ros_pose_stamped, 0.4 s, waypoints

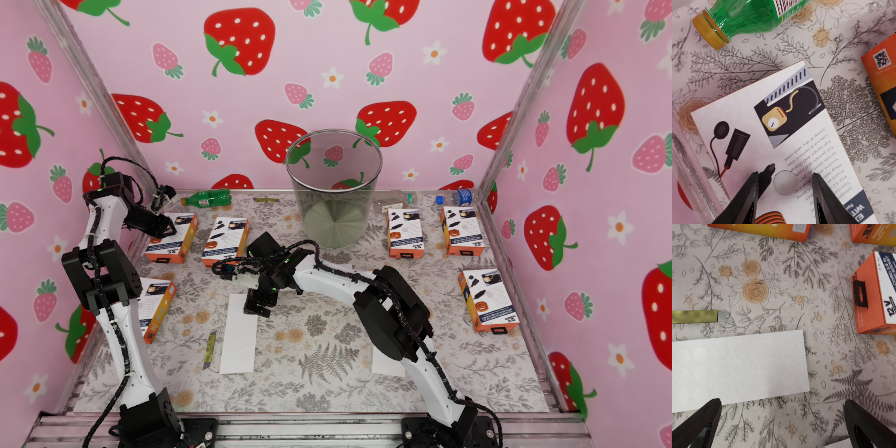R 309 159 84, 10 61 -79, 100 -7 7, 94. L 538 456 68, 37 -20 -91, -47 -88 0, 41. Camera -116 -57 885, 63 0 -77, -1 -100 0
right_pose: {position: {x: 0.3085, y: 0.1591, z: 0.0840}, orientation: {x: -0.683, y: -0.654, z: -0.259, w: 0.196}}
right_gripper: {position: 0.0939}
left_pose: {position: {x: 0.5382, y: 0.4559, z: 0.0683}, orientation: {x: 0.947, y: -0.239, z: 0.210, w: 0.051}}
left_gripper: {position: 0.0415}

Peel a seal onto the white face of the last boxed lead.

right_pose: {position: {x: 0.3127, y: 0.1610, z: 0.1027}, orientation: {x: -0.675, y: -0.654, z: -0.280, w: 0.199}}
right_gripper: {position: 0.0950}
left_pose: {position: {x: 0.5272, y: 0.4543, z: 0.1126}, orientation: {x: 0.935, y: -0.246, z: 0.256, w: 0.017}}
left_gripper: {position: 0.0948}
